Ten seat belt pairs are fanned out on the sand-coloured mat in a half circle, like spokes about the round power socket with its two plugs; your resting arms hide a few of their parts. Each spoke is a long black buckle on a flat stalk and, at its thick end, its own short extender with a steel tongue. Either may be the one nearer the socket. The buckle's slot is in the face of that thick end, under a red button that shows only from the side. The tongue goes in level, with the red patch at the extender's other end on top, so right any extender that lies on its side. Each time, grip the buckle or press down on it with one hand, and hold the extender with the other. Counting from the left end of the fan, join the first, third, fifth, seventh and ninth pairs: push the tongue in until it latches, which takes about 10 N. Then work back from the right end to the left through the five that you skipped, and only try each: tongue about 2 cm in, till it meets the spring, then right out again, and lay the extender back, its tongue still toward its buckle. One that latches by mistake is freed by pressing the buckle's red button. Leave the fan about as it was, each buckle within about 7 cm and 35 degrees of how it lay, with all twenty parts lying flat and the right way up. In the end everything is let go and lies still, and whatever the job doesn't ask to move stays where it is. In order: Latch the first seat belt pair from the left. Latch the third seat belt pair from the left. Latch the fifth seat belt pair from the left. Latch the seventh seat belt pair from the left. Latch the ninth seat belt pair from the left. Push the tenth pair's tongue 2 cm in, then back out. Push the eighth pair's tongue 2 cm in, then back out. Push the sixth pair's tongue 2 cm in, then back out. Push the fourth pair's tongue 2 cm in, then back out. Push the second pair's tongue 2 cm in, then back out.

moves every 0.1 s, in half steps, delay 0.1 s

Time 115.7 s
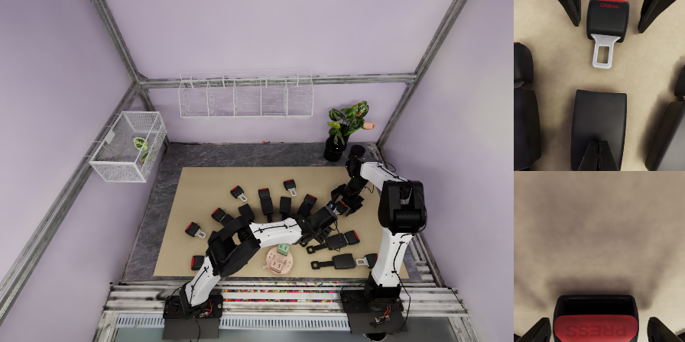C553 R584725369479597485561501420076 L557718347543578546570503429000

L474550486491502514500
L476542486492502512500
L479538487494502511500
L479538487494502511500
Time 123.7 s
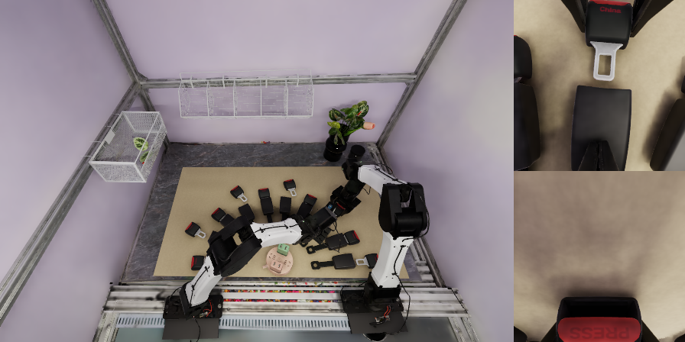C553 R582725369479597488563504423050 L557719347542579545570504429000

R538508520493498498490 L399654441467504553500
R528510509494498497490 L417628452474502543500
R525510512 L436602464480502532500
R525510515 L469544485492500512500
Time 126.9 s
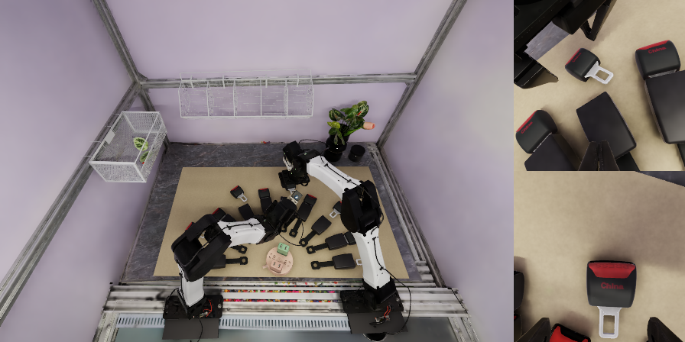C553 R530714397485595527596507527076 L523709367529557577576535445000

R501502540516504496500 L504504504
R501502540516504496500 L504504504
R501500540514504498500 L504504504
R500500535513502499500 L503504503
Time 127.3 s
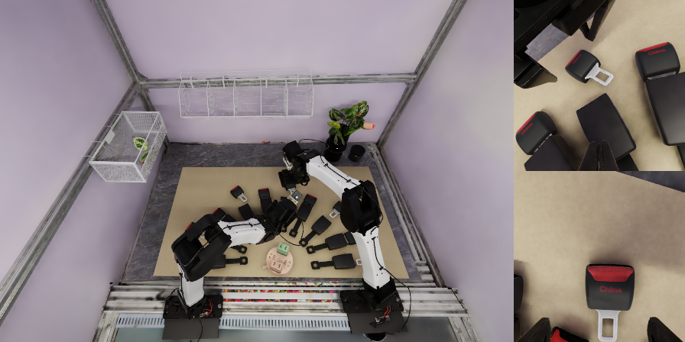C553 R530714398487595529596505527076 L523709367529557577576535445000

R500500527511502500500 L501502501
R501498516508502500500
R500500508
hold
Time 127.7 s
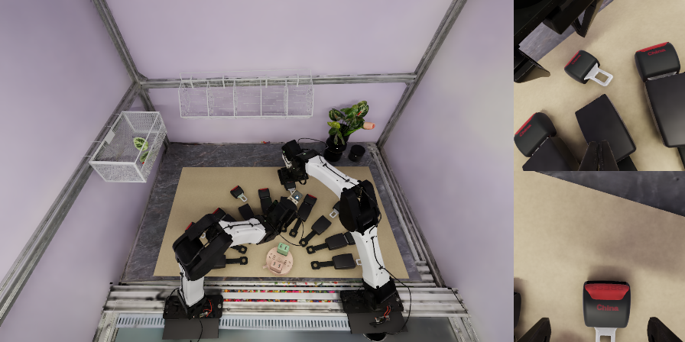C553 R530713402487593535596504527076 L523709367530556577576535445000

R503504494
R504506493
R503506492
R502504493
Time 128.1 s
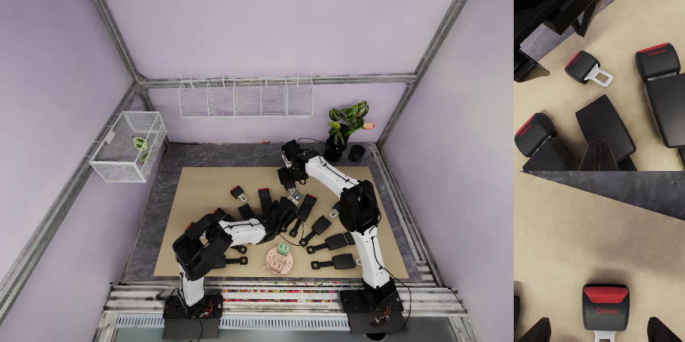C553 R530714402487593535596504527076 L523709367530556577576535445000

R500498497
R500496497
R499496499
R499496499
R500496500
R500496500
R499496499
R499496499
R499496499
R500496500
hold
R500496500
R500496500 L500506500497500503500
R501498501 L499508501496502504500
R506504503497500500500 L500518506493502507500
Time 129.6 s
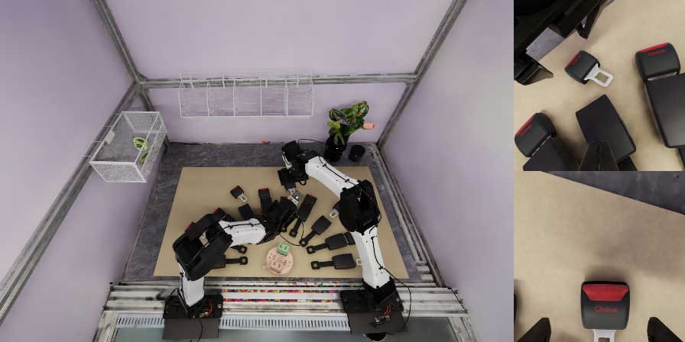C553 R530715402487593534596503527076 L523710368529557577576536445000

R508510503 L502526511491502508500
R510522505496502498500 L507530513491502508500
R511534506494502497500 L507532510493502507500
R507548504492502497500 L505526506496502504500
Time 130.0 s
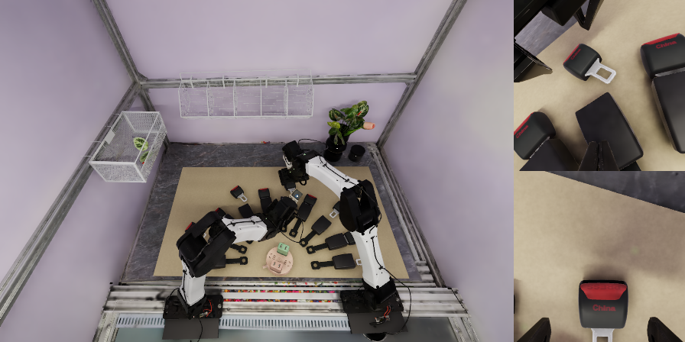C553 R531715402488593533596503526076 L523714370526560576575537445000

R506560503489502494500 L507520504
R503562503489500494500 L507516502
R503554503490500495500 L510514502
R500538503494500497500 L508514500
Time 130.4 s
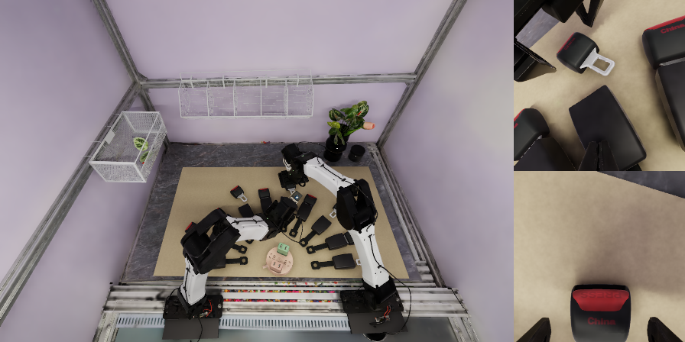C553 R532722401490595529597502526076 L522717370525561575574537445000

R498528504 L507516499499502499500
R497522506 L500526492494504503500
R496520504 L492536486490504507500
R497520506 L488540481488504511500
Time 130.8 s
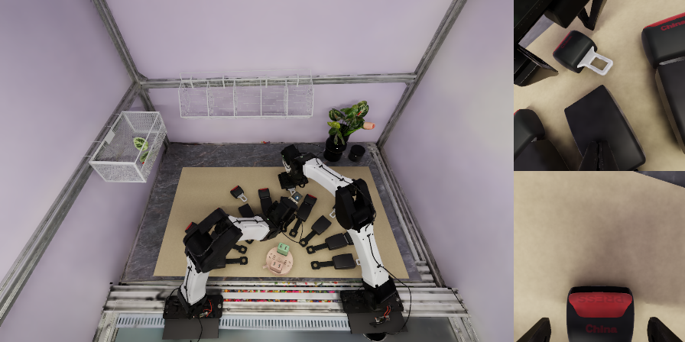C553 R532723401490595528597502526076 L523719370525561575574537445000

R497520506 L484548477487504512500
R497520506 L485546478487504512500
R497520506 L487544480488504511500
R498518504 L487544480488504511500
R498510504 L487544480488504511500
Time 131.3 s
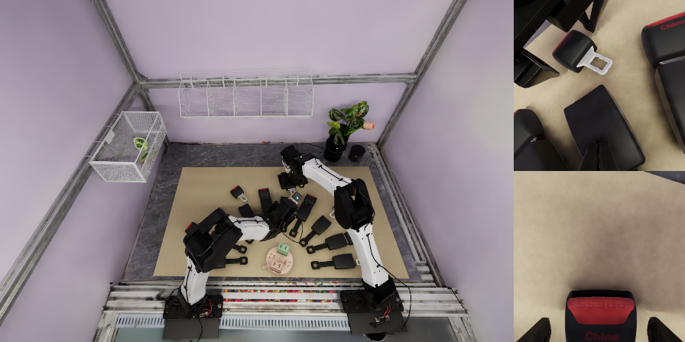C553 R532725401491596527597502526076 L523719370525561575574537445000

R498500504 L487544480488504511500
R498496504 L487544480487504512500
R498496504 L485544481488504511500
L485542481488502511500
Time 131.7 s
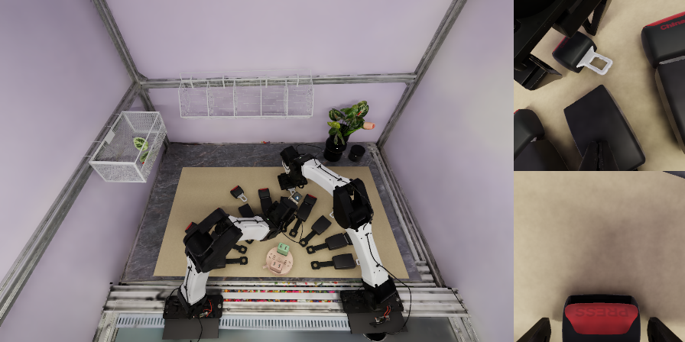C553 R531725402491596527597502526076 L523719370525561575574537444000

L485542481488502511500
L485542481488502511500
L485542481488502511500
L485542481488502511500
R501500499500500500460 L482546478487502512500
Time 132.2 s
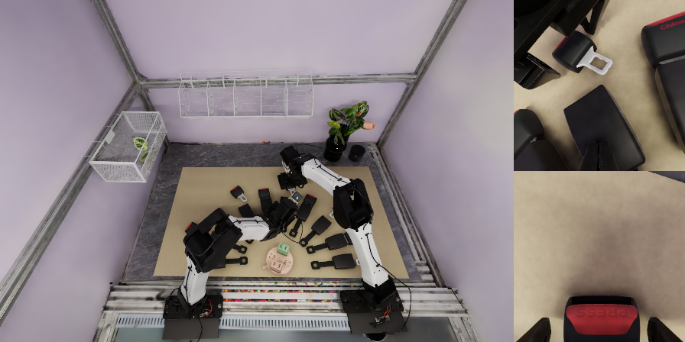C553 R531725402491596528597502526067 L523719370525561575574538444000

R500498500500500500460 L480552475484502515500
R501498499500500500476 L470568465480504519500
R501496499499500501485 L460582458474504525500
R500486500501502501485 L448604444466506531500
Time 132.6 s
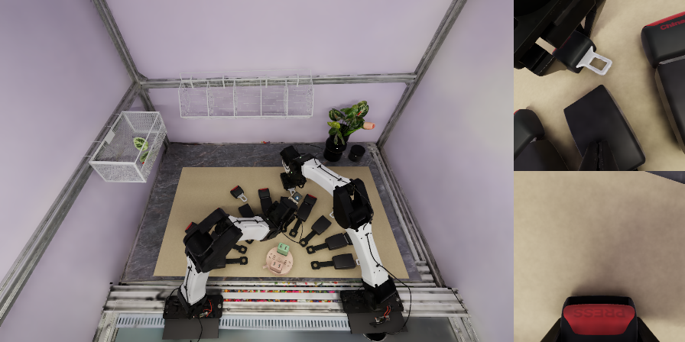C553 R531725402491596528597501526050 L523719370525561575574538444000

R498474504503504503485 L437622433459506538500
R501472504501516501490 L426638424455506542500
R504470504501530501490 L417654414449506548500
R503476509501550499490 L414660411447506549500
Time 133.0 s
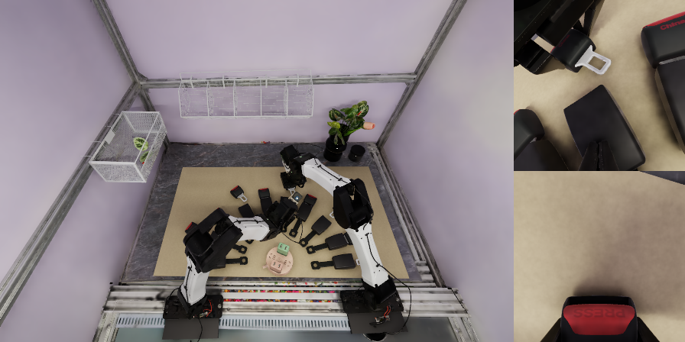C553 R531723403491595528598503521050 L523719370525561575574538444000

R505490506499568496490 L411666408446506550500
R498500507500564494490 L413664409446506550500
R493502501500556494490 L414662411446506550500
R496498501500536494490 L414662411446506550500
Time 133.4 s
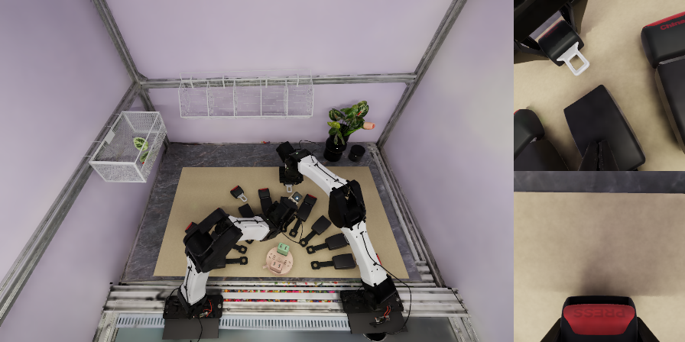C553 R529722406499595530600503491050 L523719370525561575574538444000

R498490504503520497490 L413664409446506550500
R506490503503510494490 L413664409447506552500
R510490502503506494490 L413664409447506552500
R508490503503504494490 L413664409447506552500
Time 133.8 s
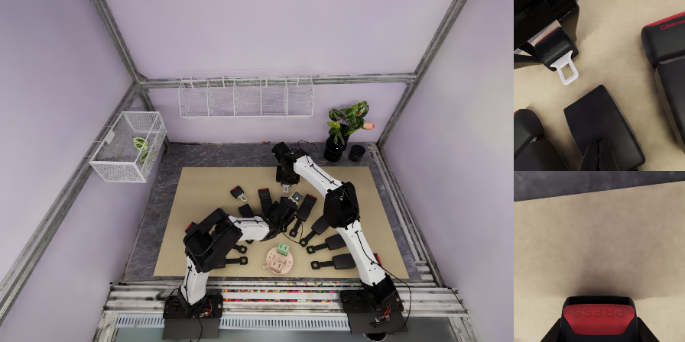C553 R528722406501595530599504486050 L523719370525561575574538444000

R507492504504504496490 L413664409446506550500
R504492502504504496490 L413664409446506550500
R503492497504504496490 L413664409446506550500
R502494493 L413664409447506552500
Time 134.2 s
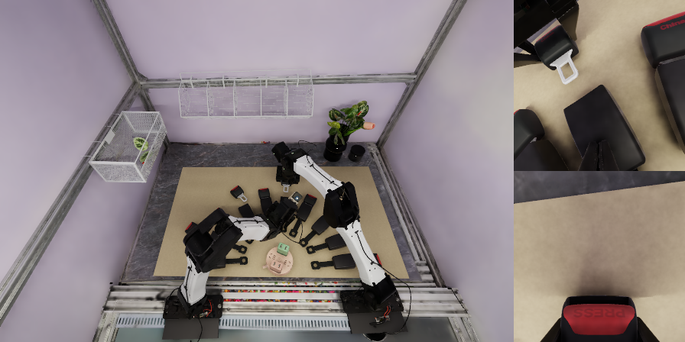C553 R528722406501595530599503485050 L523719370525561575574538444000

R500498489502500496490 L413664409447506552500
R502500485500500497490 L413664409447506552500
R502496487501500499490 L411664411446506550500
R503490489 L413664409446506550500
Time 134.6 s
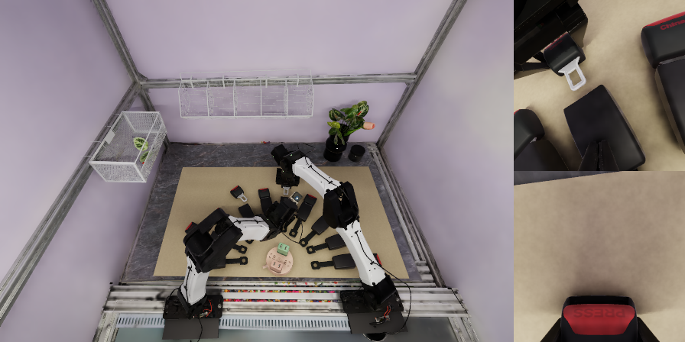C553 R529725404503596528599501485050 L523719370525561575574538444000

R503488489 L413664409446506550500
R505488490 L413664409446506550500
R505488490 L413664409447506552500
R505488490 L413664409447506552500
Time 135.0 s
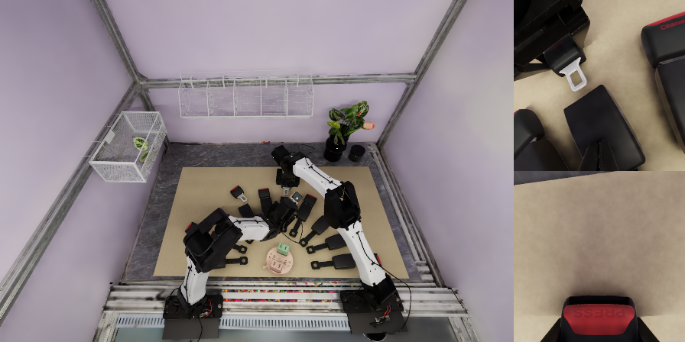C553 R529725404502596529599502485050 L523719370525561575574538444000

R505488490 L413664409447506552500
R505488490 L413664409446506550500
R505488490 L413664409446506550500
R503488492 L413664409446506550500
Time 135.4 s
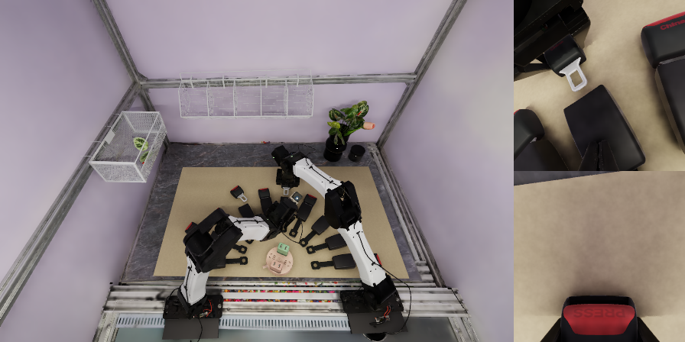C553 R529725404502595530599502485050 L523719370525561575574538444000

R502488493 L413664409447506552500
R502488496 L413664409447506552500
R500488500 L413664409447506552500
R500488503 L413664409446506550500
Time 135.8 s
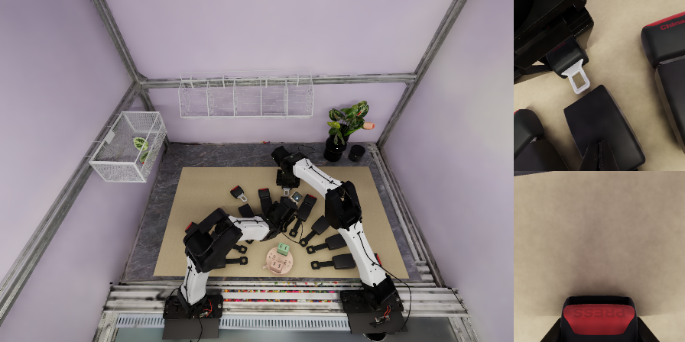C553 R529725402503596528599501485050 L523719370525561575574538444000

R500490506 L413664409446506550500
R498490507 L413664409447506552500
R497490508 L413664409447506552500
R497492508 L413664409447506552500
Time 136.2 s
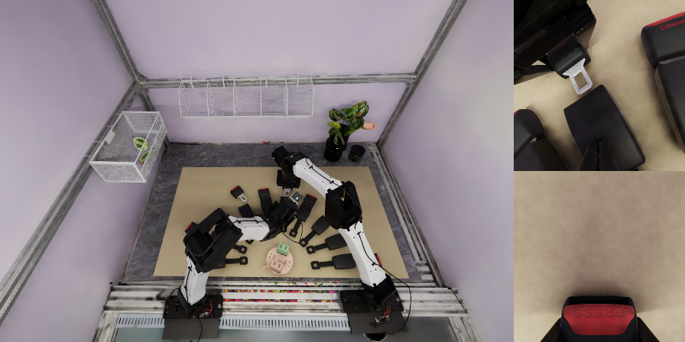C553 R529724402504596528599500485050 L523719370525561575574538444000

R497496508 L413664409446506550500
R497498506 L413664409446506550500
R496498507 L413664409446506550500
R497498506 L413664409447506552500
R497498506 L413664409447506552500
R498498504 L413664409447506552500
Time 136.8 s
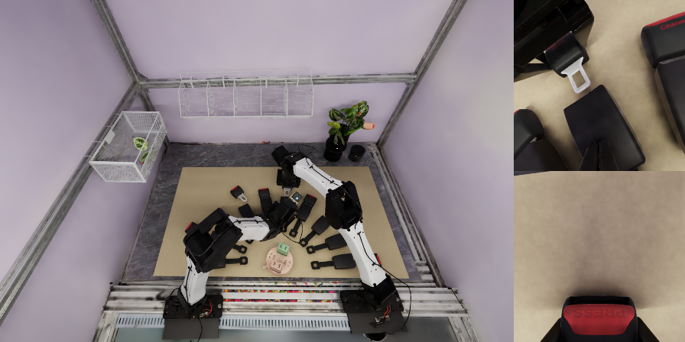C553 R529724402503596529599501485050 L523719370525561575574538444000

L413664409446506550500
L413664409446506550500
R499498501 L413664409446506550500
R497500503 L413664409447506552500
R496500496 L413664409447506552500
R493504490 L413664409447506552500
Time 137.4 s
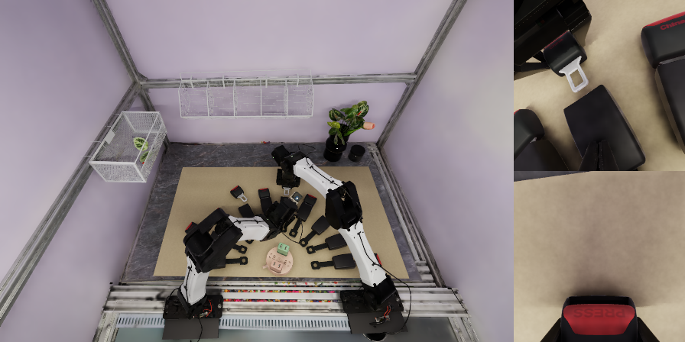C553 R529723403503595530599502485050 L523719370525561575574538444000

R496508484 L413664409446506550500
R498510480 L413664409446506550500
R502512482496500498490 L413664409447506552500
R505512487 L413664409447506552500
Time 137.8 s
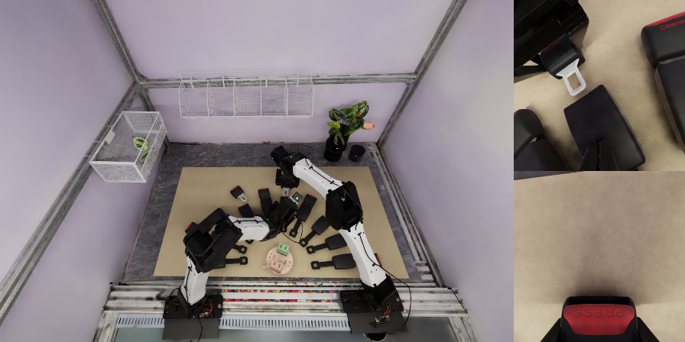C553 R528723402502595530599502486050 L523719370525561575574538444000

R505512490 L413664409447506552500
R505512490 L413664409446506550500
R506512489 L413664409446506550500
R506512489 L413664409446506550500
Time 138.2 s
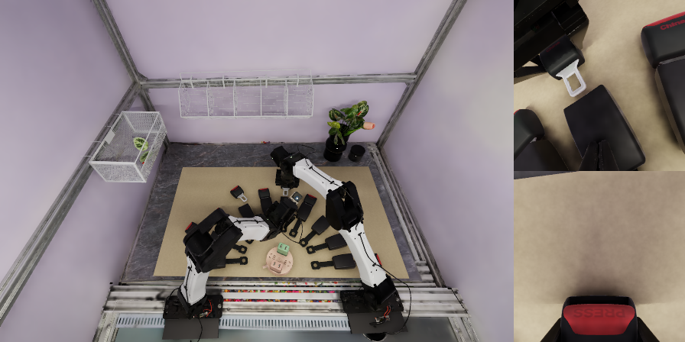C553 R528723402502595531599502486050 L523719370525561575574538444000

R505510490 L413664409447506552500
R503506494 L413664409447506552500
L413664409447506552500
L413664409446506550500
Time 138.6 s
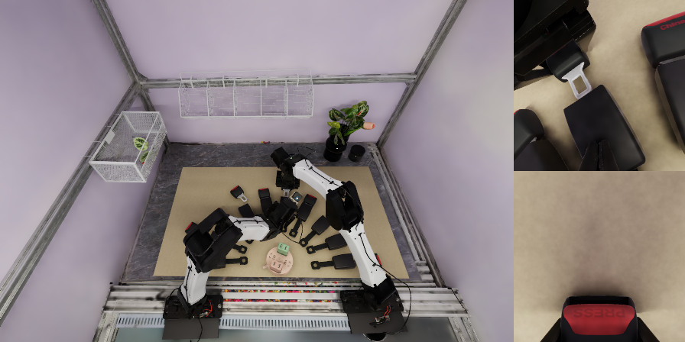C553 R528725401503596529599501486050 L523719370525561575574538444000

L413664409446506550500
L413664409447506552500
R497500506506500500490 L413664409447506552500
R494500511511500500490 L413664409447506552500
R496502507511502500490 L413664409446506550500
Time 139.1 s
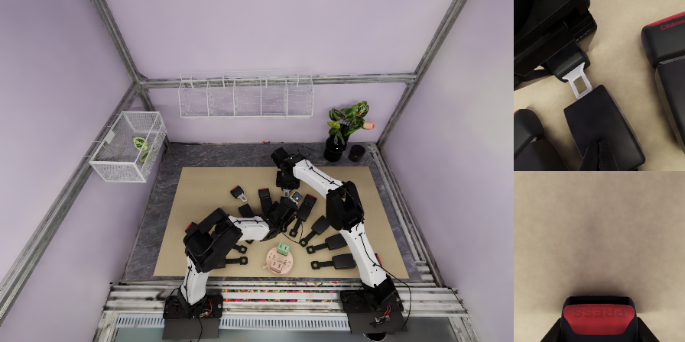C553 R529725401503595530599501485050 L523719370525561575574538444000

R494502503513502499490 L413664409446506550500
R493502493508500500490 L413664409446506550500
R493502484 L413664409447506552500
R494504479500500500490 L413664409447506552500
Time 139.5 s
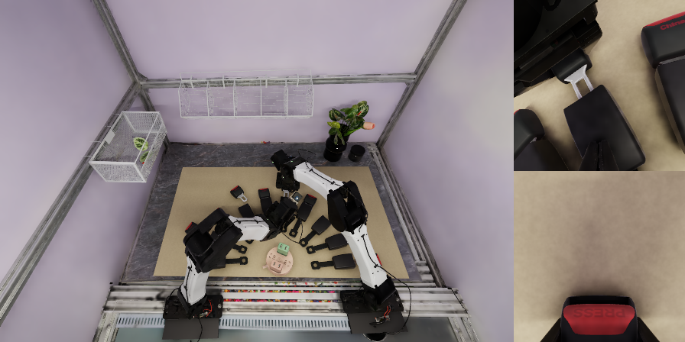C553 R528725399503594534599502485050 L523719370525561575574538444000

R494504476 L413664409447506552500
R494506467493500498490 L413664409446506550500
R496510457487498498490 L413664409446506550500
R496514446479496498490 L413664409446506550500
